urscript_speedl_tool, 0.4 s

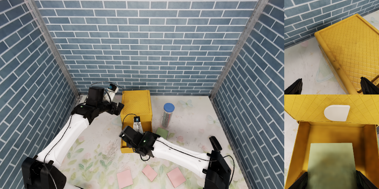R -29 710 351, -12 77 63, 99 5 13, 74. L -153 609 504, 37 62 69, 88 1 -48, 93. Camera 888, 0 73 68, 100 0 0

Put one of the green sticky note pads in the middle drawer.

speedl(in_tool([-0.014, -0.018, 0.100, -0.05, -0.02, 0.06]), a=5) # right
rq_move(82) # right
speedl(in_tool([0.000, 0.000, 0.000, 0.00, 0.00, 0.00]), a=5) # left
rq_move(0) # left
